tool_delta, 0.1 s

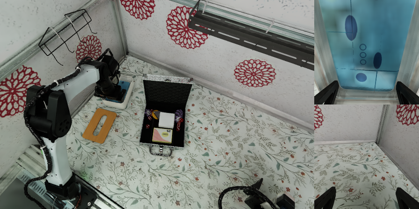R 399 649 9, 73 22 64, 67 -7 -74, 93. L -225 709 433, 1 100 7, 97 1 -25, 91. Camera 764, -1 87 49, 100 1 0

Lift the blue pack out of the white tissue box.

R500500500 L503501514500502498501
